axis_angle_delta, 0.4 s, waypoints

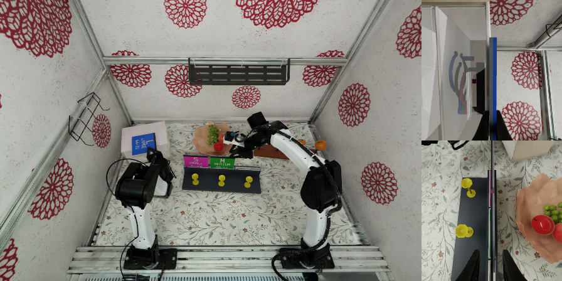R 385 -27 183, 4 67 -74, 100 -6 0, 26. L 439 365 136, 82 57 0, 0 0 100, 6. Camera -115 75 894, 63 -1 -78, 0 -100 0

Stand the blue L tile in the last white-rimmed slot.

right position: 1.8 0.9 2.7; rotation: 0.18 0.12 -0.98 13.6; gripper: 2.6
left position: -0.5 -0.7 3.2; rotation: -0.27 0.51 -0.82 1.3; gripper: 0.0
